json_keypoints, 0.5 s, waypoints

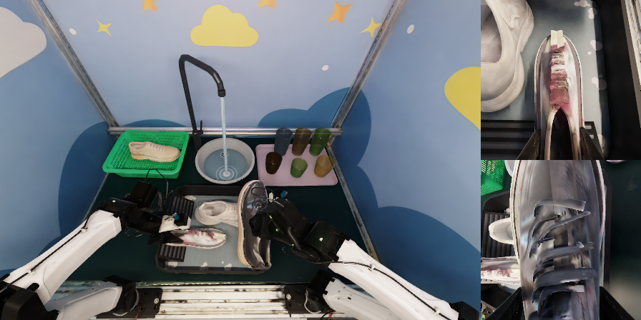R 187 -126 164, 49 39 -78, 3 -90 -44, 70. L 173 148 113, -4 -64 -77, -100 3 3, 35. Camera -59 -40 794, 63 -3 -77, -2 -100 2
{"right": {"points": [128.7, -173.4, 257.9, 185.9, -85.6, 184.1, 188.2, -166.6, 144.6]}, "left": {"points": [177.7, 224.5, 204.6, 145.1, 148.4, 113.4, 200.3, 147.0, 111.6]}}

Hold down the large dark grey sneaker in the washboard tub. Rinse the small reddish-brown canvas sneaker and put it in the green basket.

{"right": {"points": [128.9, -172.3, 247.4, 186.6, -101.8, 165.7, 187.8, -145.0, 143.6]}, "left": {"points": [208.1, 234.6, 272.3, 205.4, 140.3, 197.6, 225.3, 142.0, 197.3]}}
